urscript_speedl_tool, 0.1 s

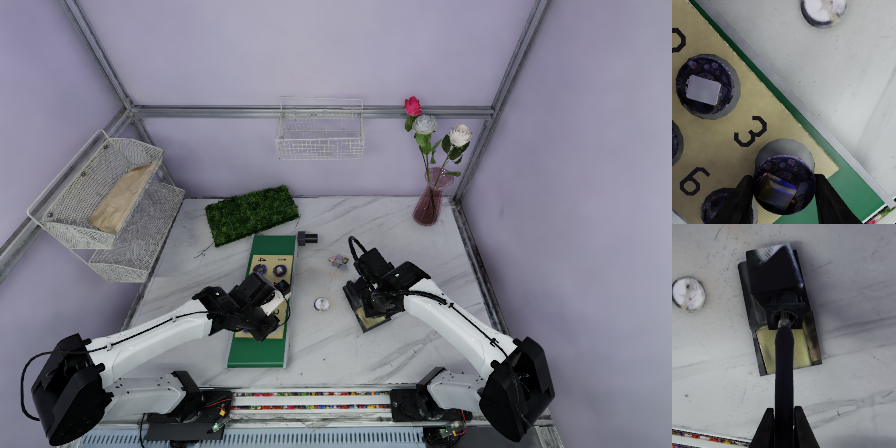R 113 764 340, -4 97 24, 98 -1 21, 13. L -183 813 317, 23 94 25, 73 1 -69, 43. Camera 897, 0 77 63, 100 0 0

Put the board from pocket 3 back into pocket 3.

speedl(in_tool([0.000, 0.003, 0.014, 0.00, 0.00, 0.00]), a=5) # right
rq_move(255) # right
speedl(in_tool([-0.013, 0.000, 0.023, 0.00, -0.07, 0.00]), a=5) # left
rq_move(156) # left
